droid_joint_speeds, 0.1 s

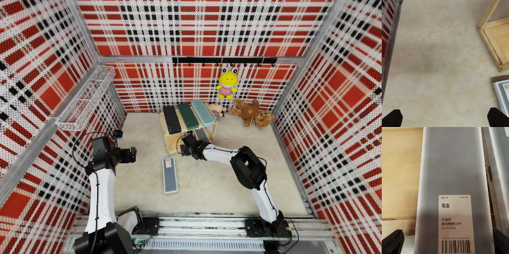R joints 47 129 91 -15 20 23, 426 60 46, 64 17 -75, 27 -96 1, 86. L joints 24 59 52 -41 16 17, 289 380 210, 69 0 -72, 1 -100 0, 86. Camera -106 52 882, 64 1 -77, 2 -100 0

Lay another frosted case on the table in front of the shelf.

[0.01, -0.02, -0.03, 0.01, 0.00, 0.00, 0.00, 0.00, 0.00, 0.00, 0.00, 0.00, 0.00, 0.00]
